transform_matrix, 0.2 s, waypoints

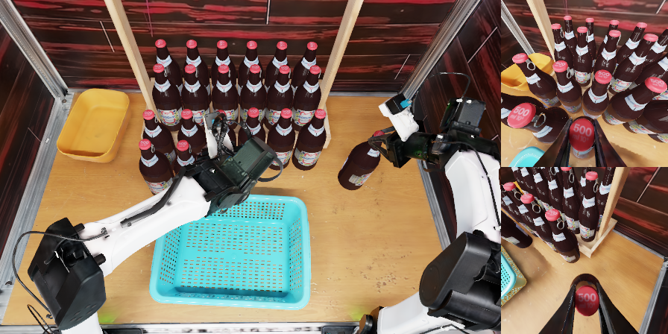R 426 -341 222, 60 48 -64, 63 -78 0, 29. L 401 42 219, 83 26 -49, 30 -95 2, 29. Camera -7 -12 867, 48 -4 -88, -1 -100 3
right matrix: 0.495 0.629 0.599 0.426 0.403 -0.777 0.483 -0.341 0.770 0.003 -0.638 0.222; gripper: 0.029
left matrix: 0.465 0.304 0.831 0.401 0.162 -0.953 0.258 0.042 0.870 0.015 -0.493 0.219; gripper: 0.029

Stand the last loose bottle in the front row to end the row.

right matrix: 0.502 0.595 0.628 0.423 0.391 -0.803 0.449 -0.337 0.772 0.020 -0.636 0.248; gripper: 0.000
left matrix: 0.488 0.299 0.820 0.399 0.156 -0.954 0.255 0.042 0.859 0.003 -0.512 0.212; gripper: 0.000
